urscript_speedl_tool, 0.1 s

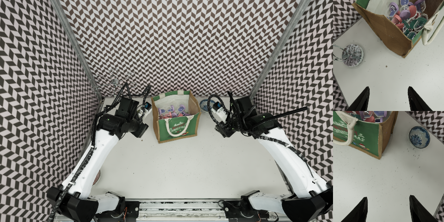R 254 622 420, -20 82 53, 78 -19 59, 56. L -130 621 421, 20 82 54, 79 19 -59, 57. Camera 883, -1 77 63, 100 1 0

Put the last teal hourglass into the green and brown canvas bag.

halt
